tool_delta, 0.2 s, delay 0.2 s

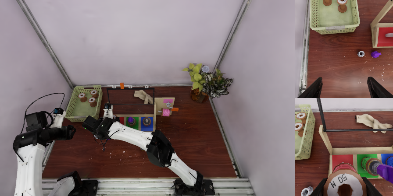R -209 723 434, 2 62 78, 100 -1 -2, 53. L -426 676 340, 1 82 57, 100 0 -1, 72. Camera 900, -1 77 63, 100 1 0

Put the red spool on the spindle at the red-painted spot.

R497497506502501501459 L500500500500500500501
